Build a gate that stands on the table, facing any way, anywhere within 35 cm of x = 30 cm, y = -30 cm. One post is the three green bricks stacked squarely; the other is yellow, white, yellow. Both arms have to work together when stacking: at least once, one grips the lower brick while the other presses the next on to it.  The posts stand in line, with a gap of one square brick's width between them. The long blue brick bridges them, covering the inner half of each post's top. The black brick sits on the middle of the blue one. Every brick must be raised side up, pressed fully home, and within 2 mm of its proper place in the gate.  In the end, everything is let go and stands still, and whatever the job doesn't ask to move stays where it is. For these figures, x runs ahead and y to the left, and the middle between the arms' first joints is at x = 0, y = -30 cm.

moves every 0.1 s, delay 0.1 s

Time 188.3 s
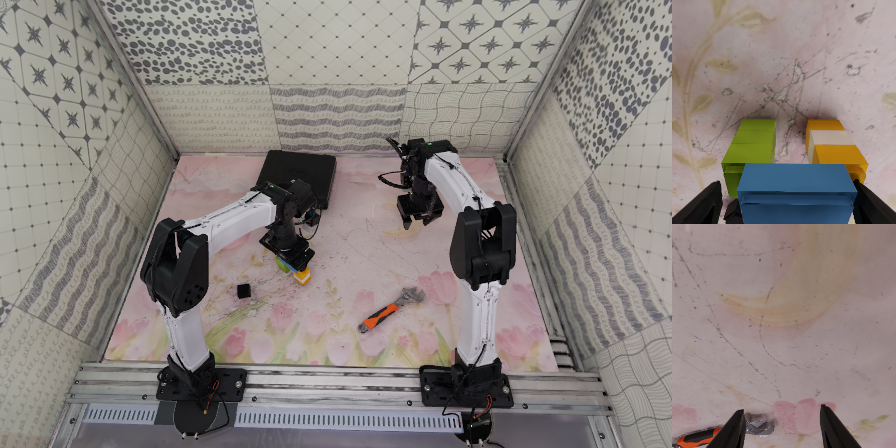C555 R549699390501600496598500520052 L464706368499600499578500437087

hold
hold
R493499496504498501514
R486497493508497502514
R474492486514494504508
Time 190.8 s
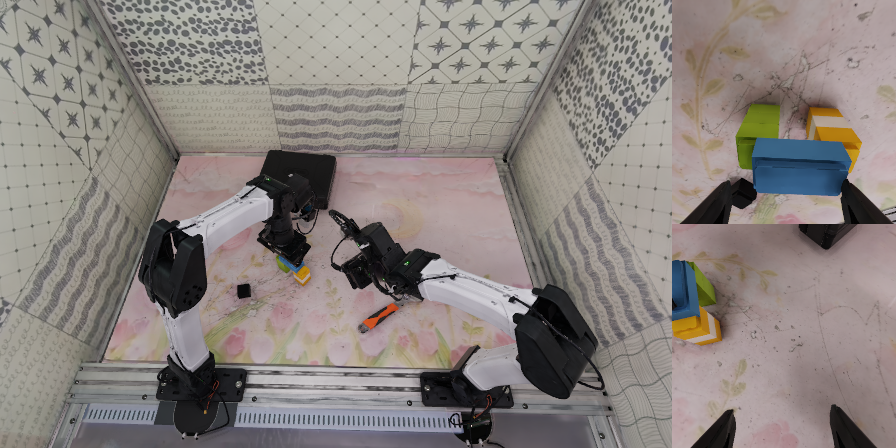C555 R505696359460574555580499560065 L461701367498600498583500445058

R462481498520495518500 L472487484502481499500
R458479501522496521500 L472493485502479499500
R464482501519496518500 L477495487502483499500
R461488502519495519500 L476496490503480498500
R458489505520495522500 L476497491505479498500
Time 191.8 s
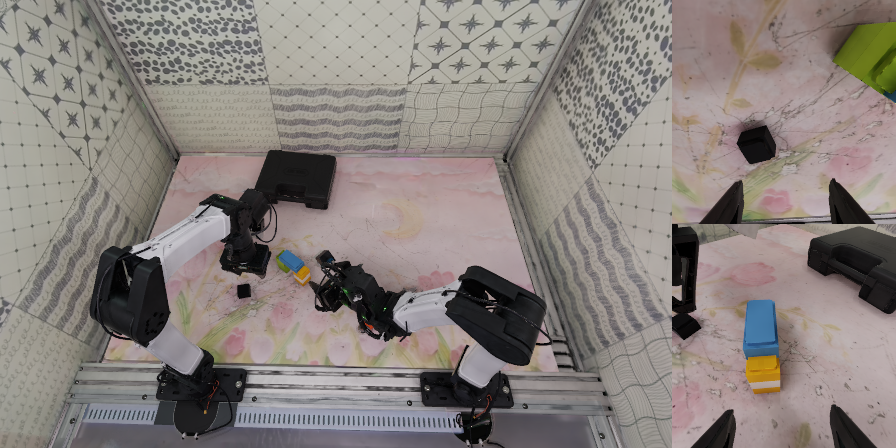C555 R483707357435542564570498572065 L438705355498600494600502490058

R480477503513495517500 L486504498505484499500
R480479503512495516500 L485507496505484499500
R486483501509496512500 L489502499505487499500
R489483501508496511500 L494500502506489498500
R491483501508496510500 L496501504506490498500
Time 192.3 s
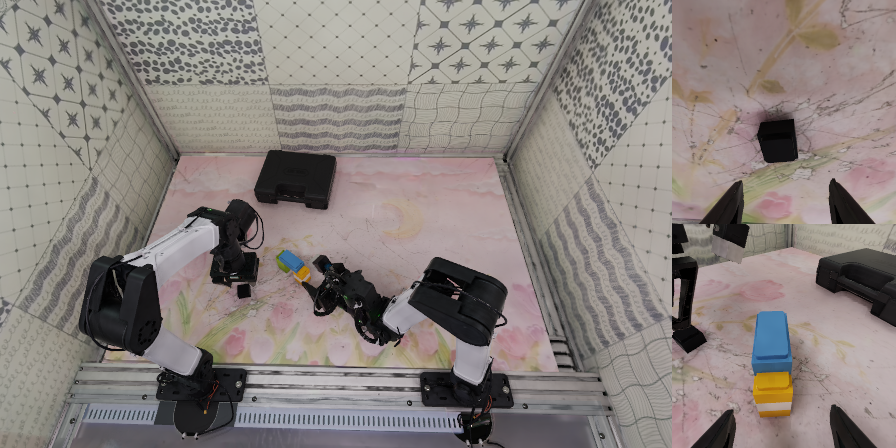C555 R479705358430531564568500574065 L434709353498600495600502504058

R492488501507497509500 L495503502504490499500
R493491500506497507500 L496502502504491499500
R494489500506498507500 L497499503504493499500
R494488501506498507500 L498500503504494499500
R495489501506498507500 L499500503504495499500
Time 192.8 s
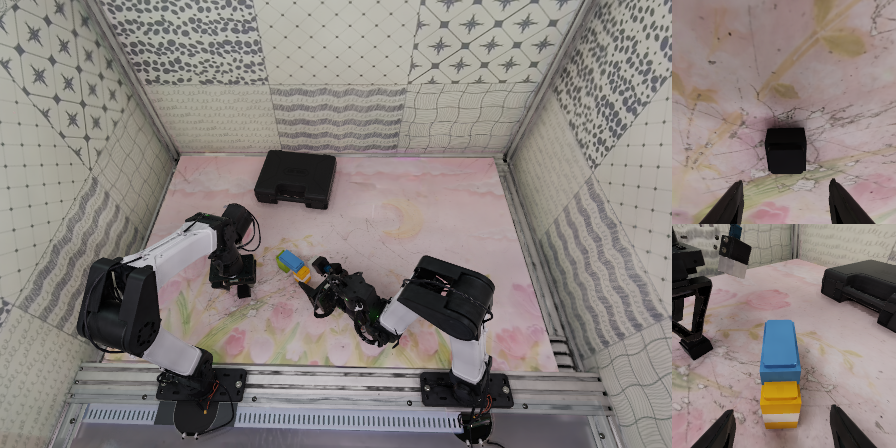C555 R477706358427526563566500575065 L432712352499600496599502513058

R495491501506497507500 L499502503504495499500
R495490502505498506500 L499501504504495499500
R496488502505498506500 L500498504504496499500
R497486502505499506500 L500496504503497499500
R497487502504499505500 L500495503503498499500
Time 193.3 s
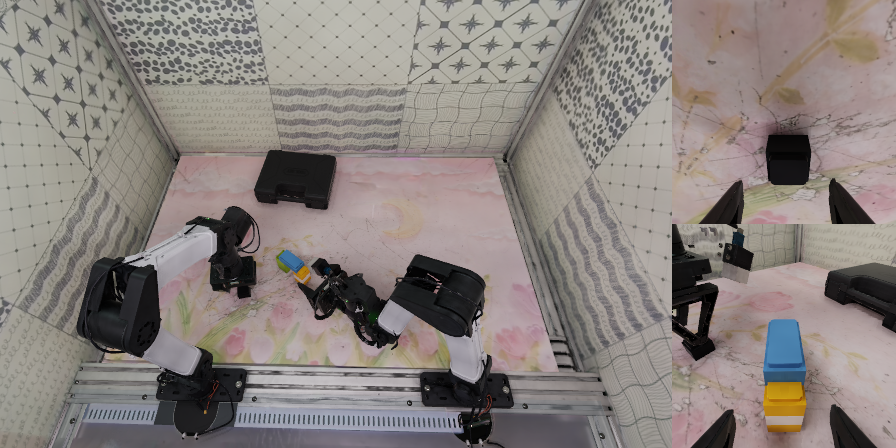C555 R476707358426524563565500576065 L432714352499600497599501516058

R498488502504499505500 L500495503502498500500
R498489502504499504500 L500495503502498500500
R498490502503500504500 L500495502
R498493501502500503500 L500495502
R499496500 L500495502
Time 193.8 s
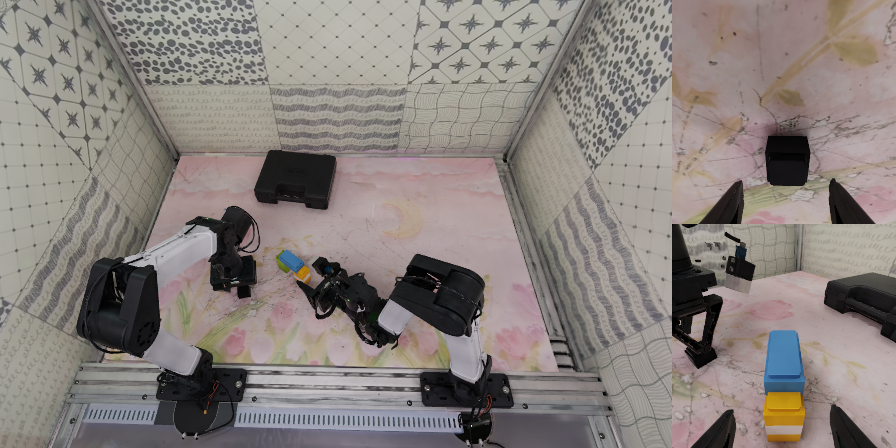C555 R476704358425520563564500577065 L432713352499600498598501517058

R499498500 L500497502
L500498501
hold
hold
hold
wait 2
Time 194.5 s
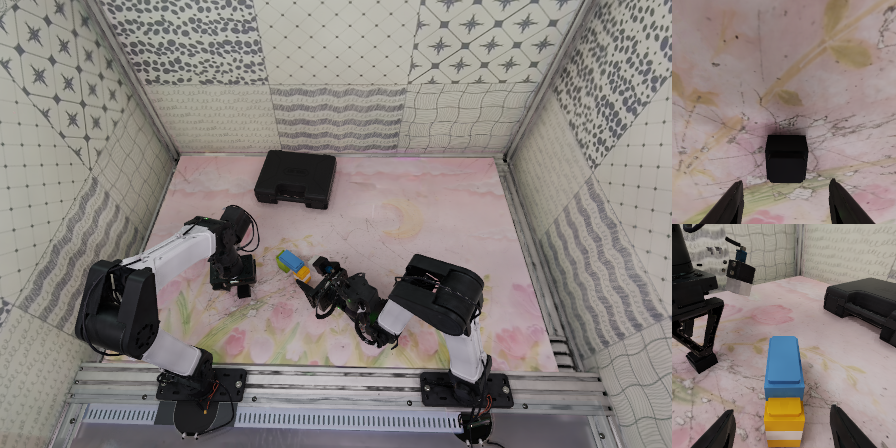C555 R476704358425519563564500577065 L432713353500600499598501518058

hold
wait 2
R496502505 L500507500
R493503510500499500500 L500513501
R492503510 L500514501
R493504510 L499518499
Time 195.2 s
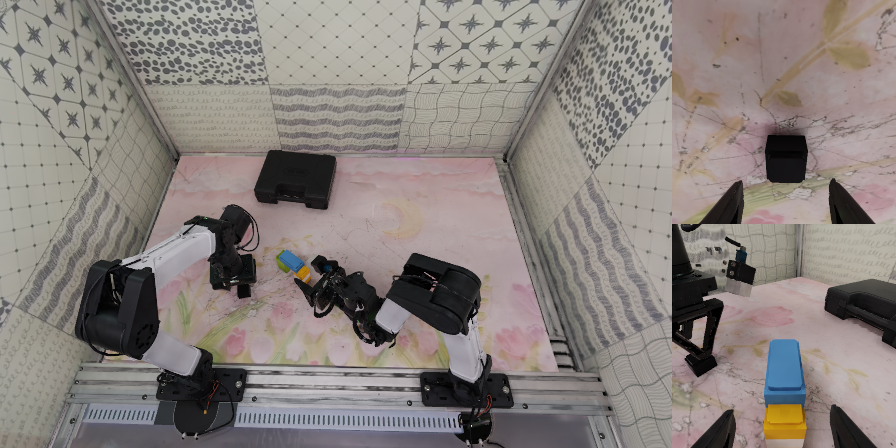C555 R474704361424518563564500577065 L432713354500600500598500518058

R493505507 L499520497
R493506507 L499521496
R496506505 L499518496
R497505506 L500516497
R496504506 L500517496
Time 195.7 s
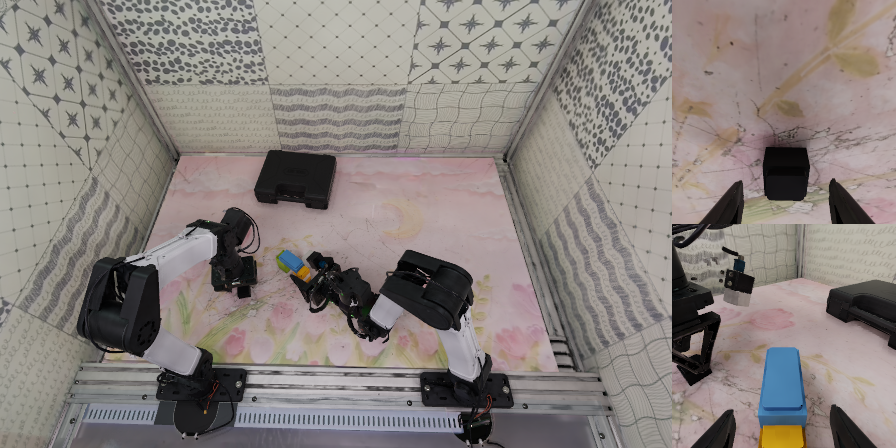C555 R471705363424518562564501577065 L432716354500600500598500518058

R496504506 L499517495
R496505505 L499517494
R497506505 L499516495
R498505504 L499514496
R499504503 L499513495
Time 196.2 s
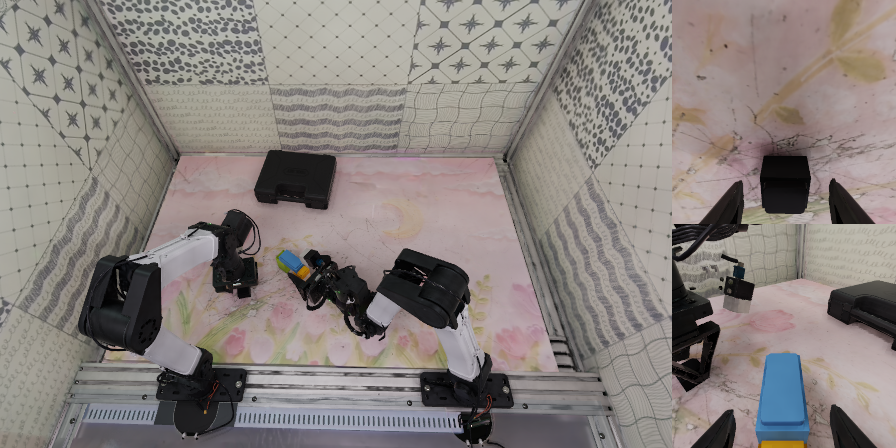C555 R469705364424518562564501577065 L432718354500600500598500518058

R500503502 L499512495
R500503502 L499511494
R500503502 L499511494497502500500
R501503502 L499511494497502500500
R501503502 L499510495
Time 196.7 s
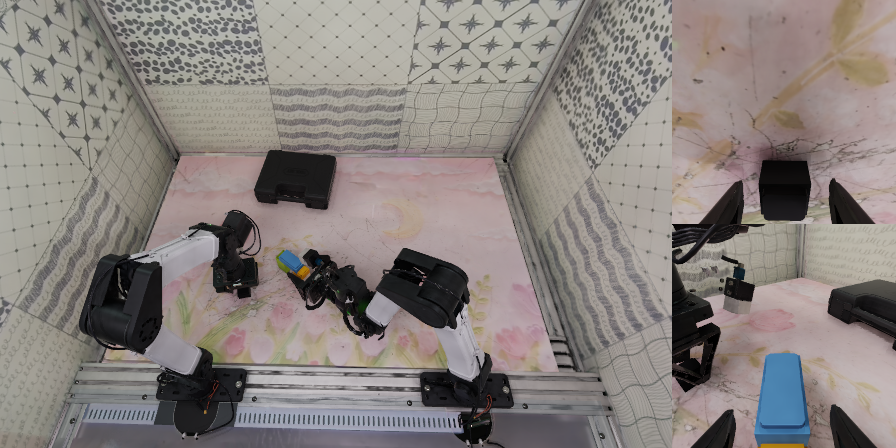C555 R469705364424518562563501577065 L432720353500600500598500518058

R501502501 L500505497
hold
hold
hold
hold
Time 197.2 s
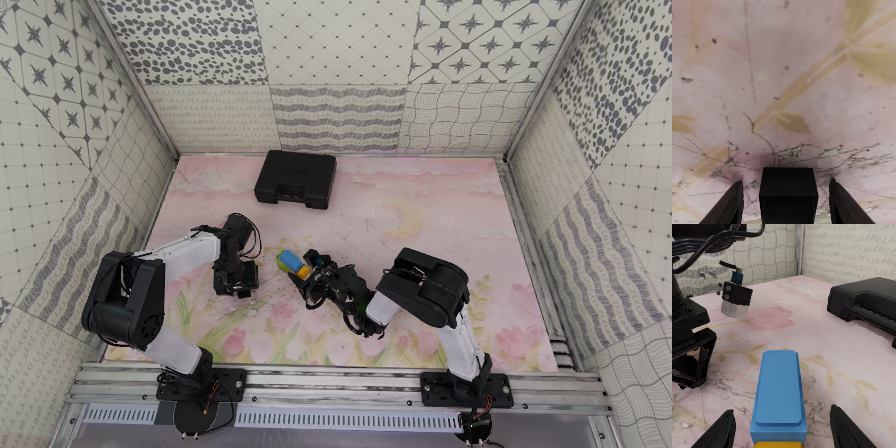C555 R470706364424519562564500577065 L432721353500600499599500517058

hold
R500500500500499500460 L500500499500500500460
R500500500500499500460 L500500499500500500460
R500500500500500500460 L500500500500500500460
R500500501500500500469 L500500500500500500470
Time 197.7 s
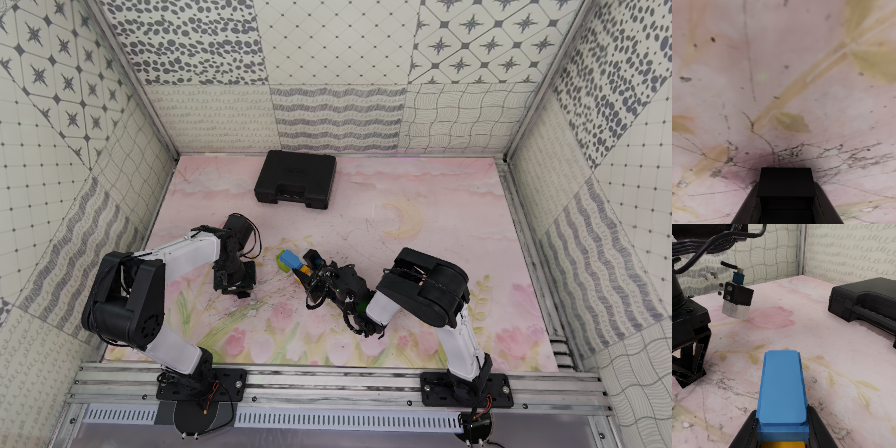C555 R469706364424519562563500578031 L432721353500600499599500517031

R500500501500500500470 L500500500500500500470
R500500501500500500470 L500500500500500500470
L500491500500498500490
L500483500500497500490
L502469502500491500490
L505455505501486500490
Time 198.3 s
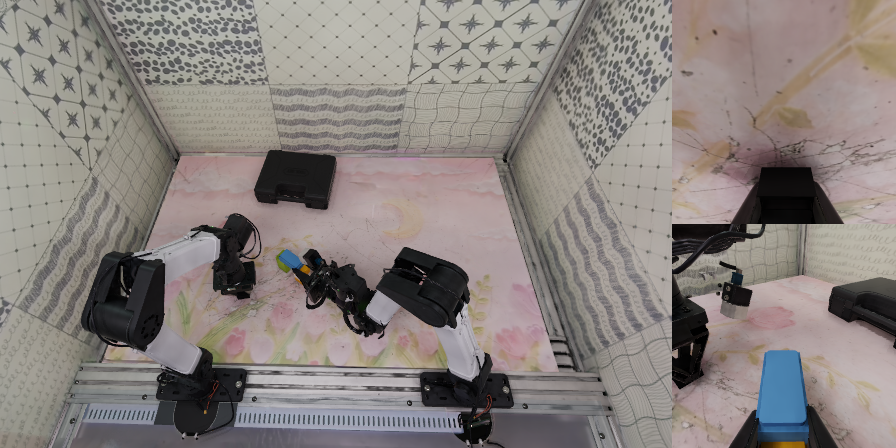C555 R469706365424519562563500578031 L432719352499600497598501518031

L506455507502485500490
L510456506501484500490
L514459503499482501490
L517456506498480501490
L513467504498484501490
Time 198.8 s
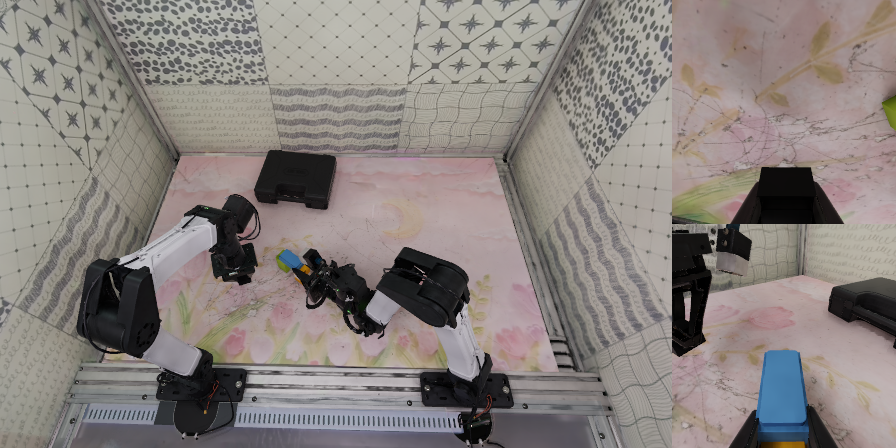C555 R469706365424519562563500578031 L438701358501600503593498537031

L515474505497483501490
L520479506495482501490
L528475513496480501490
L521479511498484501490
L522484510498483501490
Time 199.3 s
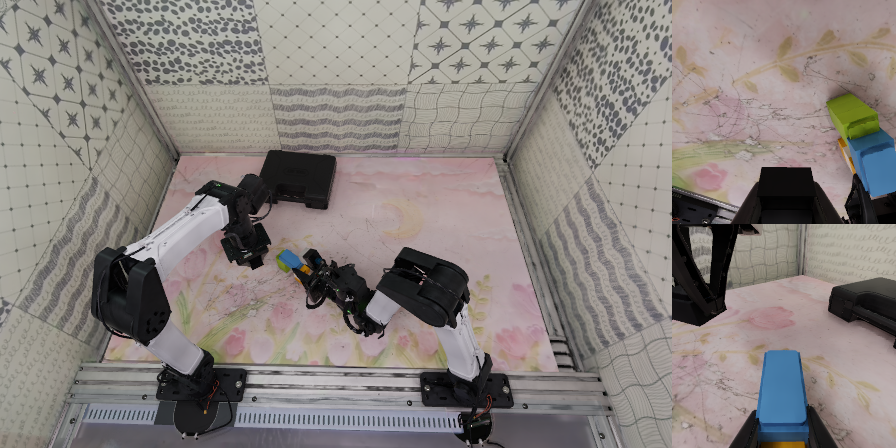C555 R469706365424519562563500578031 L447693364501600502586498551031

L524488511497481501490
L531488517497480501490
L533492520498480501490
L529496516498481501490
L521499510498484502490
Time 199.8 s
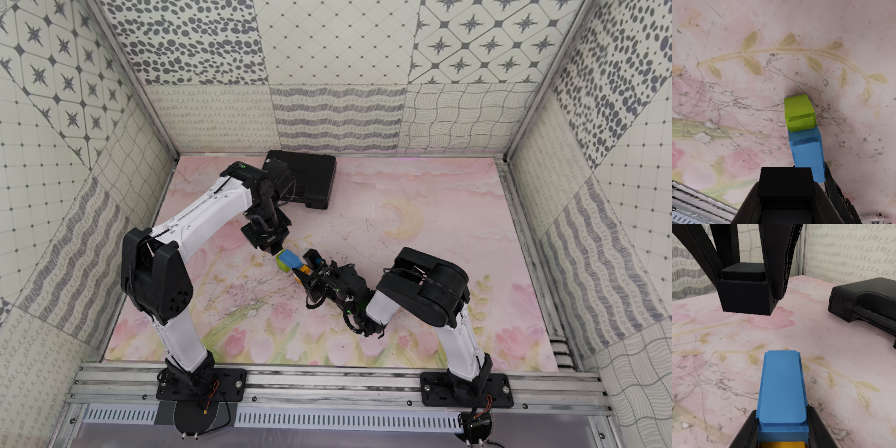C555 R469706365424519562563500578031 L459690371501600501575499566031

L515504506498486502490
L512506505498487501490
L508505504499490501490
L506506501500493501490
L505506499500496500490
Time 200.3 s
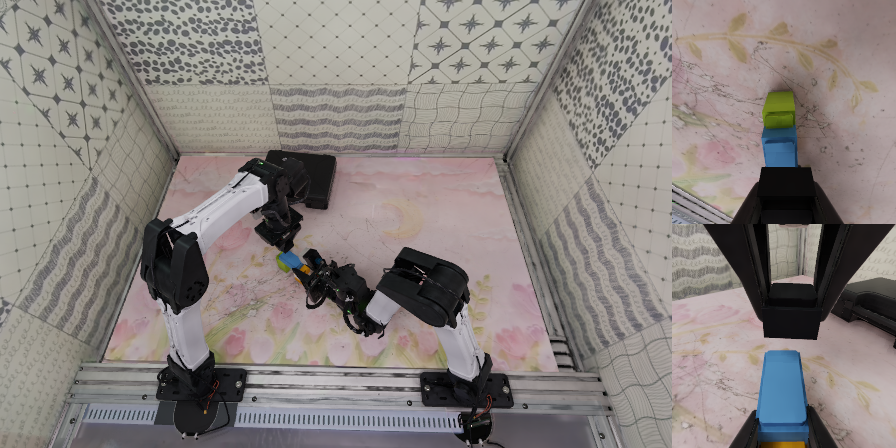C555 R469706365424519562563500578031 L463693372500600499566501575031

L504506499
L503507497
L502507496
L502505496
L502504497
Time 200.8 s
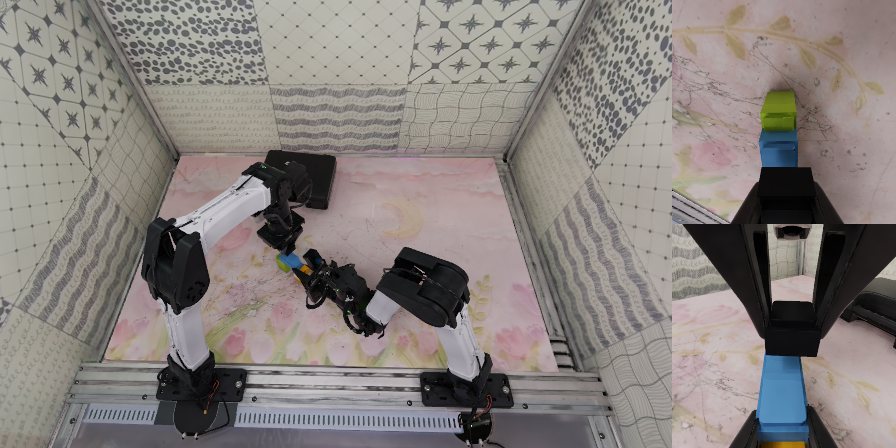C555 R469706365424519562563500578031 L463697371499600497565503576031

L503501498
L503501497
L502500496
L502498498
L502495499
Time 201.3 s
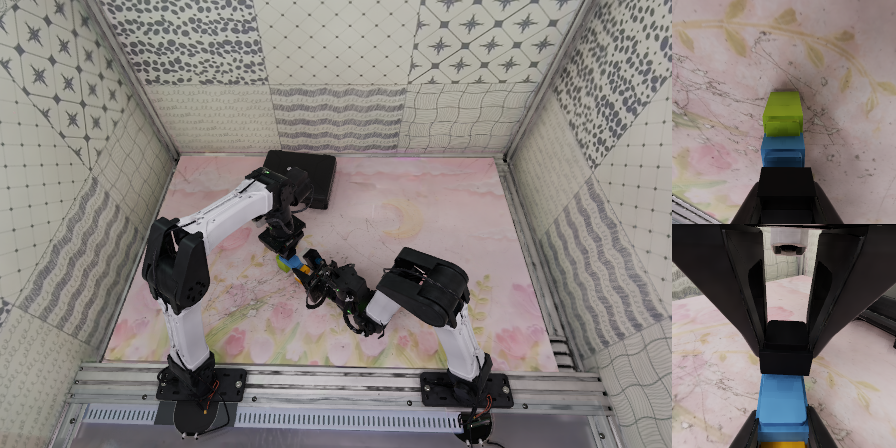C555 R469706365424519562563500578031 L463699370499600497565503576031

L502493500503498499490
L502493499
L501493499
L501493499
L500495500
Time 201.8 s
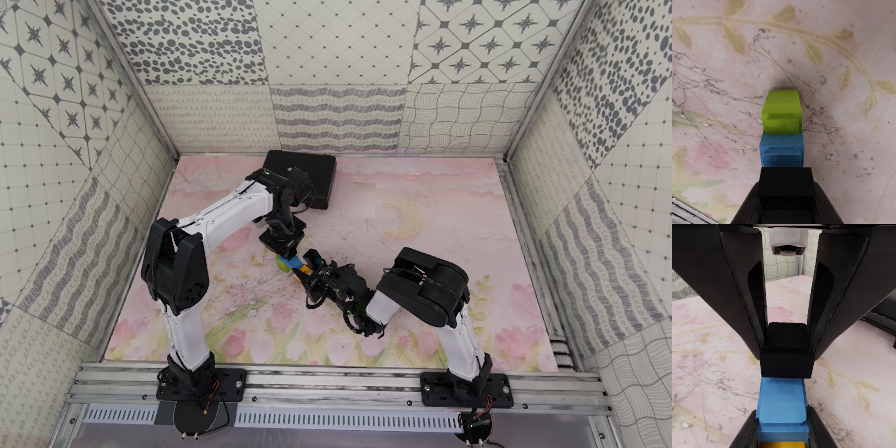C555 R469706365424519562563500578031 L464698370500600498564501577031

L499498500
hold
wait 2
L500501499
L501501498
L502502497
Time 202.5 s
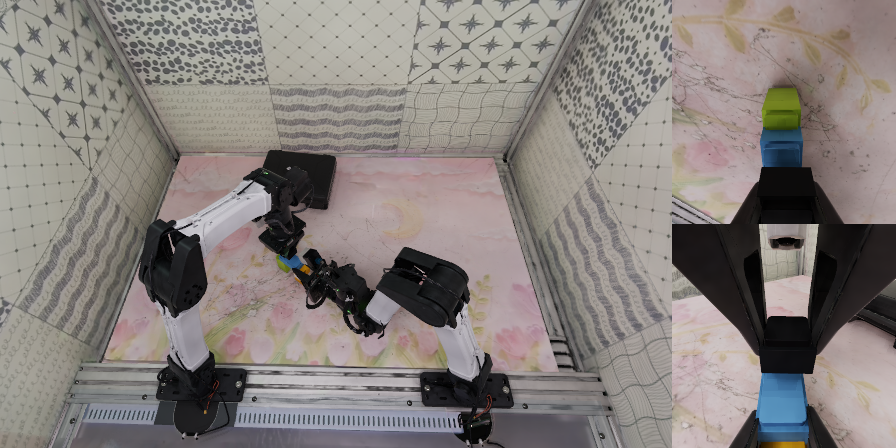C555 R469706365424519562563500578031 L464698370500600499564501577031

L502502497
L502503498
L502502499500499500490
L502502500
L502503500
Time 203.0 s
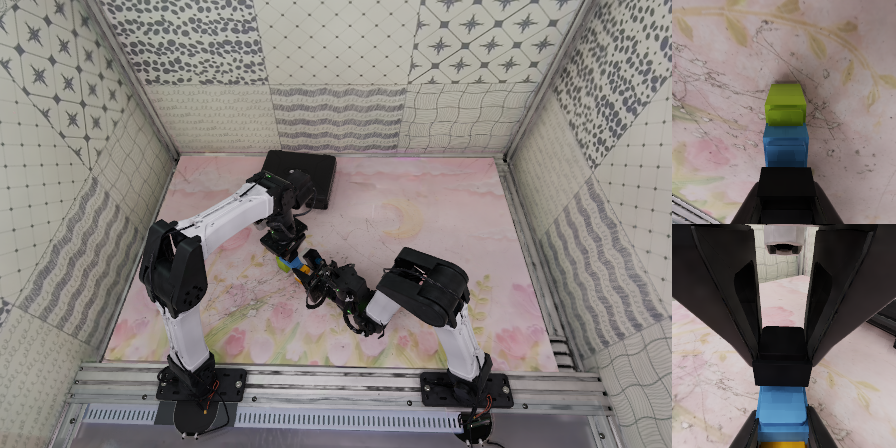C555 R469706365424519562563500578031 L465699368500600498564502577031

L501503500
L501504499
L501503500
L501503501
hold
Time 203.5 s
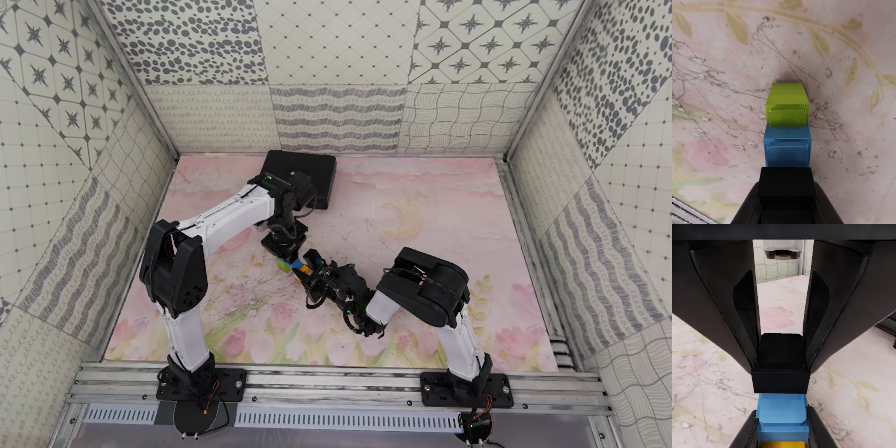C555 R469706365424519562563500578031 L465700368500600498563502577031

hold
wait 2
L500501500500499500490
hold
L500501499
L500501499
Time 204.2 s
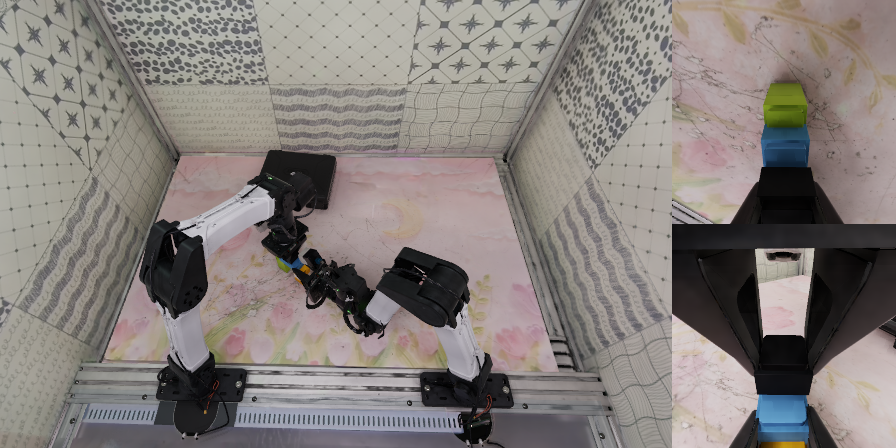C555 R469706365424519562563500578031 L465700368500600498563501578031

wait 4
L500500500
L500501500
hold
L500502500
L500502500
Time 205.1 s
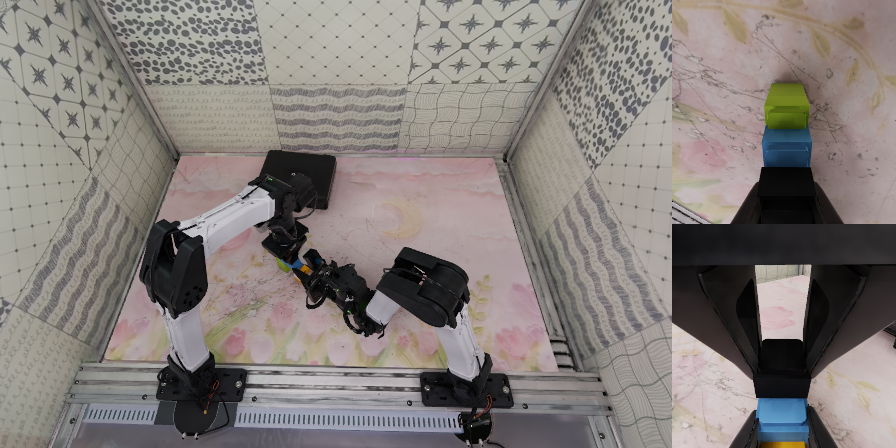C555 R469706365424519562563500578031 L465701368500600498563501578031

L500502500
L500502500
L500503500
L500506500
L500508500
L500511500499499501490
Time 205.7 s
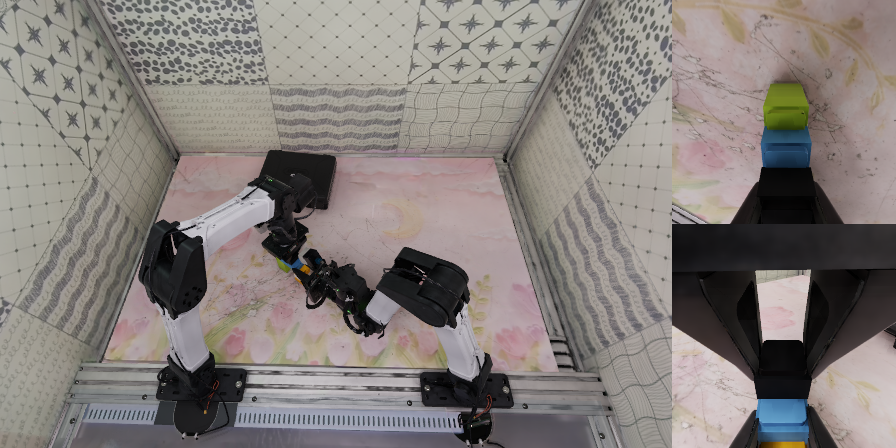C555 R469706365424519562563500578031 L465701368500600499563500578031

L500514500
L500516500498500502490
L500519499497500503490
L499521499496500503490
L499523499495500503490
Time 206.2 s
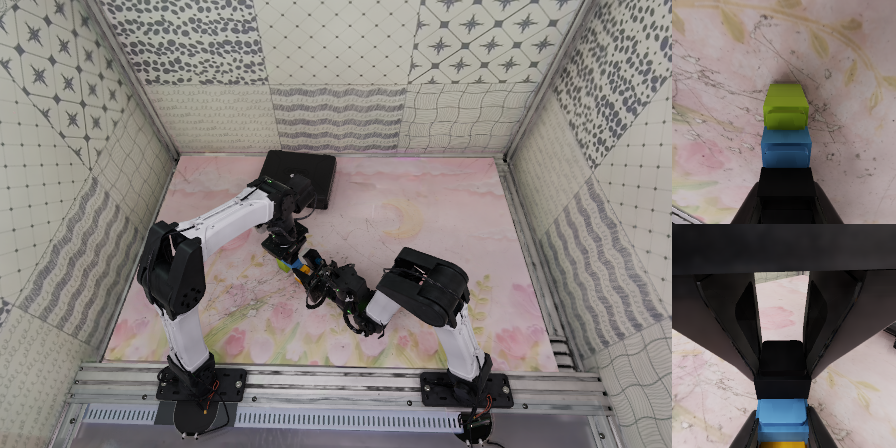C555 R469706365424519562563500578031 L465701368500600500562500578031

L499523499495500503490
L499523499495500503490
L499523499495500503490
L499523499495500503490
L499523499495500503490
L499523499495500503490
L499523499495500503490
L499523499495500503490
L499525499495500503490
L499527499494500504490
L499528499494500504490
L499530499494500504490
L499530499494500504490
L499530499494500504490
L499530499494500504490
L499529499494500504490
L499527499494500504490
L499526499494500503490
L499526499495500503490
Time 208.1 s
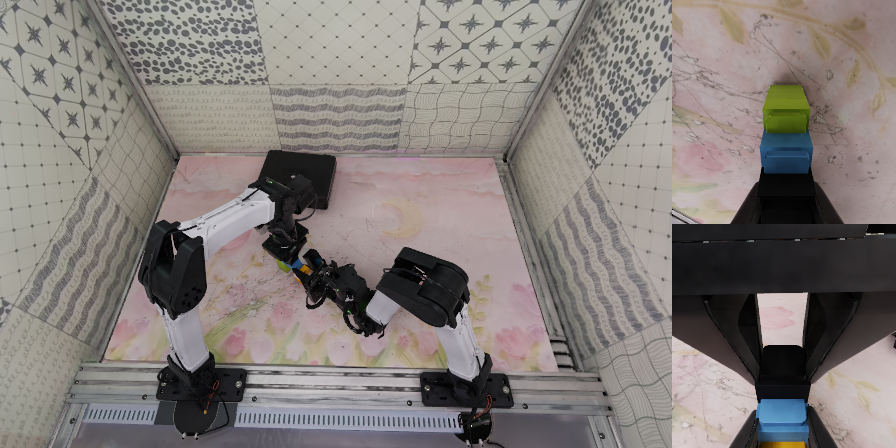C555 R469706365424519562563500578031 L465702368500600500562500578031

L499526499494500503490
L499513499497500502490
L499500499499500501490
R500500500500500500530 L499501499499500501530
R500500500500500500530 L500501500499500501530
R500500499500500500526 L500502500499500501526
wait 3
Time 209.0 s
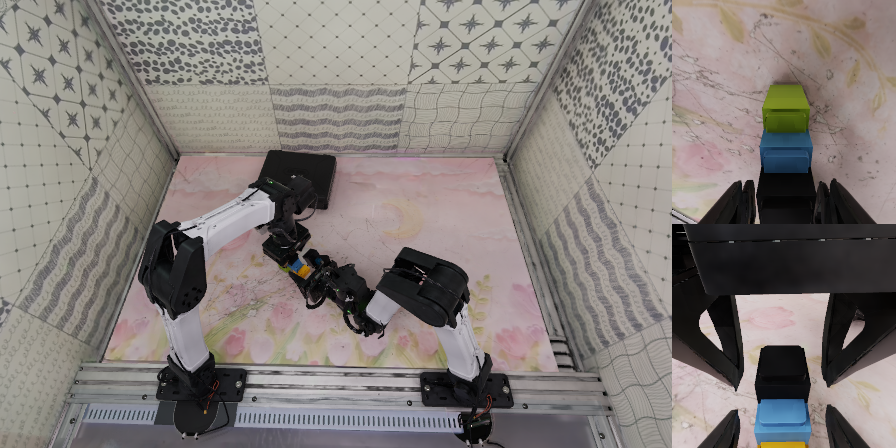C555 R469706365424519562563500578059 L465702368500600500562500578059

hold
R504497496 L500496500
R507495494 L500491500
R513491489 L500484501
R515484488 L500481500
R512479489 L499484499
R509480491502500502500 L498486497
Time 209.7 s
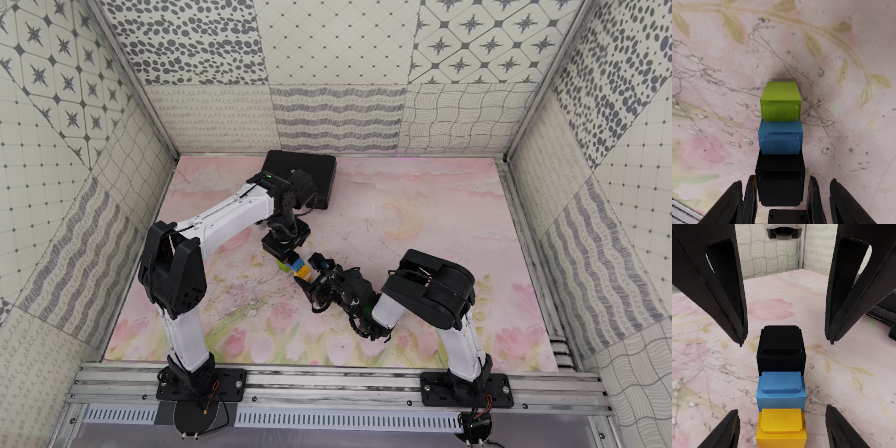C555 R474705361424520561563500578059 L466696369500600501562499578059

R508485492 L498488497
R509489492 L499489497
R508490493 L499490498
R507492494 L499493498
R506492494 L499493499
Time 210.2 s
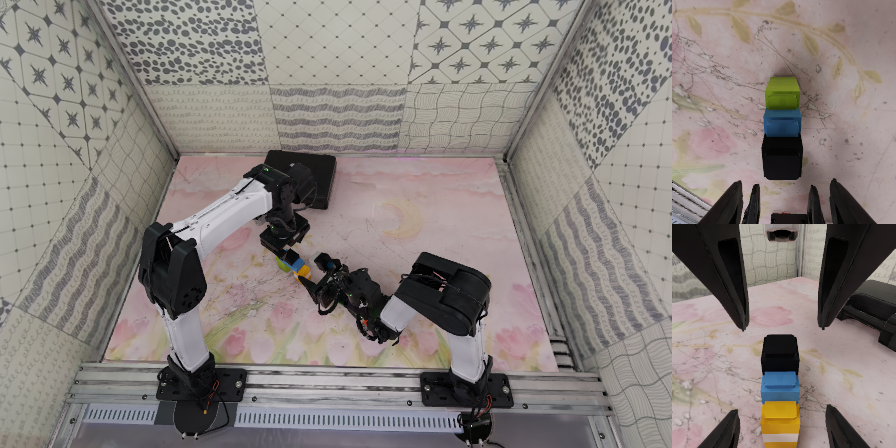C555 R477702359424519562563500578059 L466692368500600500562500578059

R507493493 L499493499
R507494493 L500493500
R505495494 L499496499
R503496496
R502497497
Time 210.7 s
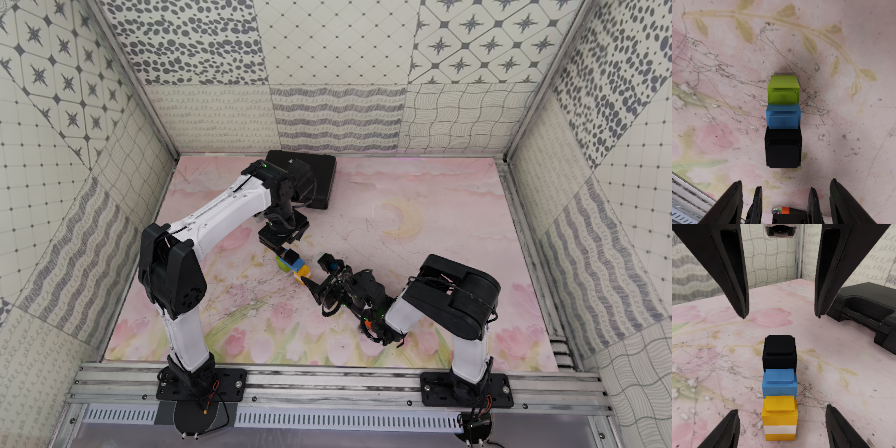C555 R478700358423519562563500578059 L466690368500600500562500578059

R502498497
R501498497
R501497497
R501497497
R501499498 L501502501
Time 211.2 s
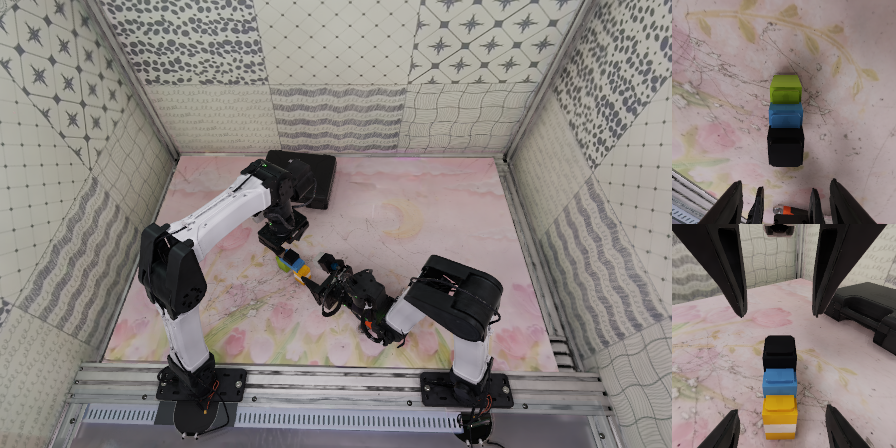C555 R479699358424519562563500578059 L465689368500600499562501578059

L501502500
R500502500
hold
hold
hold
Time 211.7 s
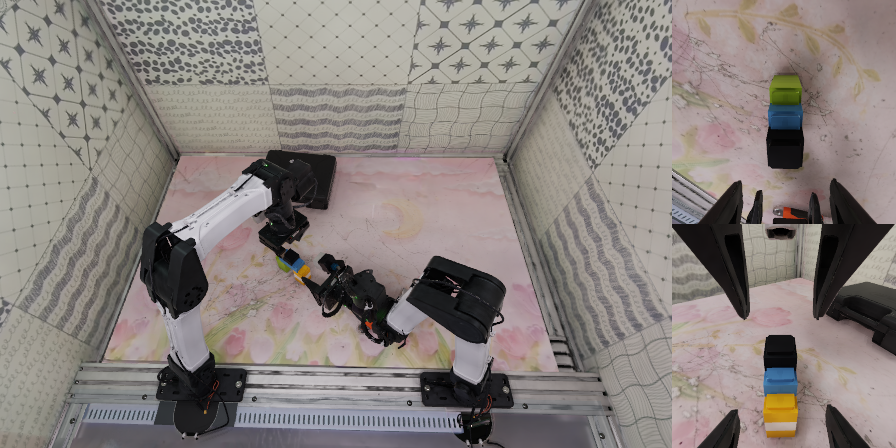C555 R479700358424519562563500577059 L466690368499600499562501578059

hold
hold
hold
hold
hold
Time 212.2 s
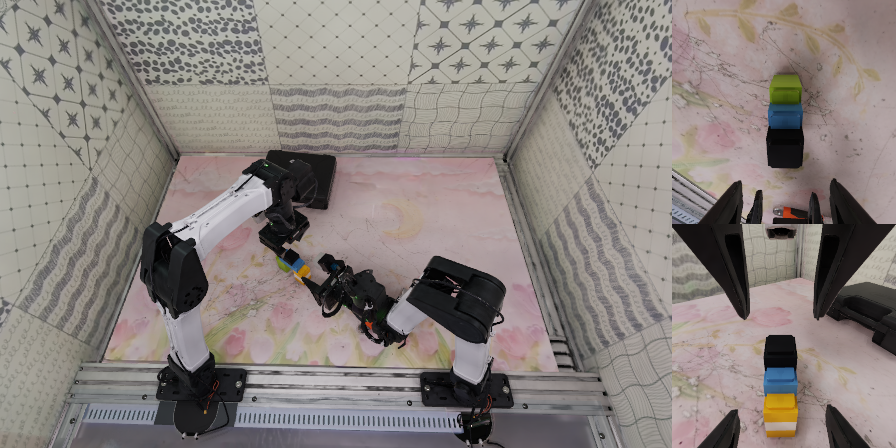C555 R479700358424519562563500577059 L466690368499600499562501578059

hold
hold
hold
hold
hold
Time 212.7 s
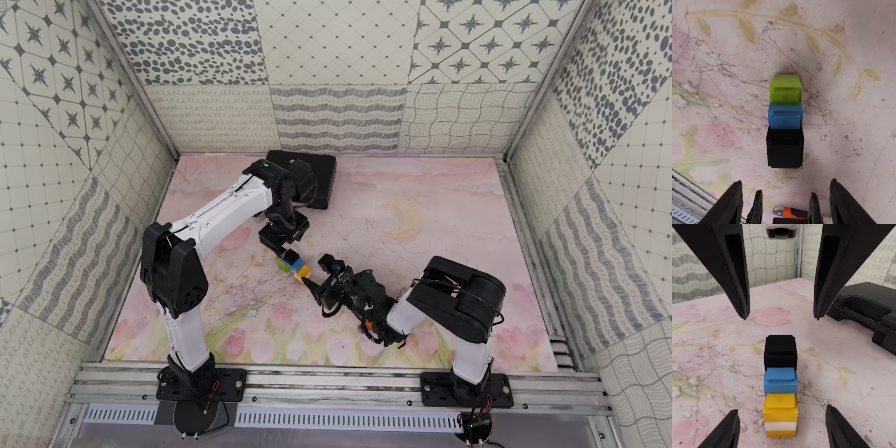C555 R479700358424519562563500578059 L466690368499600499562501578059

done
